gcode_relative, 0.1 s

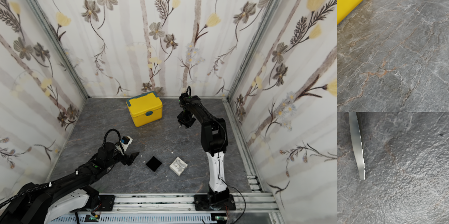R 426 -176 73, 4 7 -100, -60 -80 -8, 35. L 256 136 82, 65 -56 -52, -64 -77 1, 87. Camera -130 -58 888, 64 -1 -77, -1 -100 1

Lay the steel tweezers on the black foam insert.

T1 G91 G1 X7.9 Y-0.5 Z-2.0 A-0.8 B-1.2 C0.1 S33.8
T2 G91 G1 X0.0 Y0.0 Z0.0 A0.0 B0.0 C0.0 S87.7
